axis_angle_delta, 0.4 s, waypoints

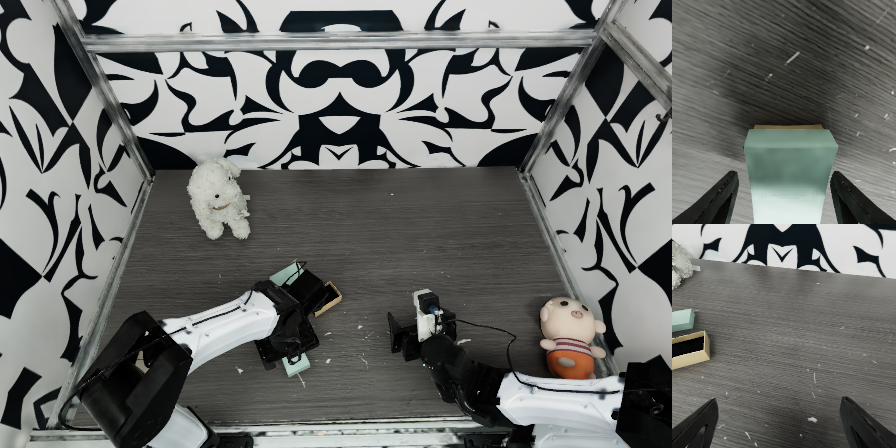R 250 -116 97, 91 23 -35, 25 -97 1, 90. L 191 142 28, 2 -2 -100, 44 -90 2, 67. Camera -104 56 876, 60 -1 -80, -1 -100 1

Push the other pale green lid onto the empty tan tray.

right position: 0.0 0.0 0.0; rotation: -0.16 -0.47 -0.86 0.1; gripper: 9.1
left position: -0.6 0.6 1.9; rotation: 0.71 0.70 0.04 2.1; gripper: 6.8
